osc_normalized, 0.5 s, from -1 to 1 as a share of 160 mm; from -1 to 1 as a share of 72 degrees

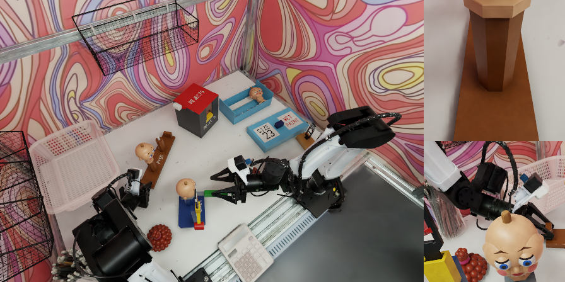R 176 52 174, 52 85 -2, 83 -52 -22, 55. L 394 228 31, 57 -68 -46, -76 -65 1, 36. Camera -49 218 805, 48 -33 -81, -59 -81 -1

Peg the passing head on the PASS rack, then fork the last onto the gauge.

[0.088, -0.004, -0.294, -0.041, -0.004, -0.017, -0.21, 0.000, 0.000, 0.000, 0.000, 0.000, 0.000, 1.00]
